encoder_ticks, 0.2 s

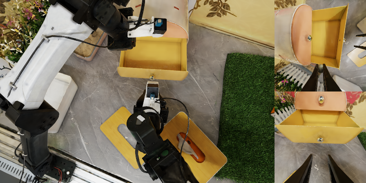R joints 57 103 58 12 36 19, 342 42 135, 87 26 -42, 30 -95 3, 40. L joints -18 123 140 -86 6 54, 442 148 249, 32 -21 -92, -91 -34 -24, 11. Camera 162 13 742, 27 12 -96, 37 -93 -1
2698,3220,2710,2189,2455,2266,40,1846,3442,3642,1072,2120,2660,11

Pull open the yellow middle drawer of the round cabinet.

2698,3224,2707,2194,2458,2276,40,1833,3488,3650,1088,2126,2657,6
